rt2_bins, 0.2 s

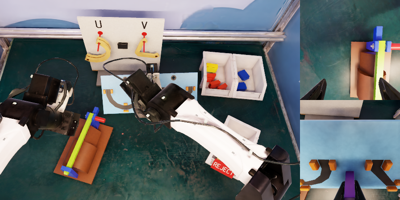R 355 -40 186, 53 -1 -84, 2 -100 3, 12. L 315 239 144, 35 -3 -94, -26 -96 -6, 85. Camera -2 -3 859, 48 -4 -88, -2 -100 3

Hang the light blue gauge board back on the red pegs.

0 142 144 121 128 100 128 255 128 128 128 128 128 128 32
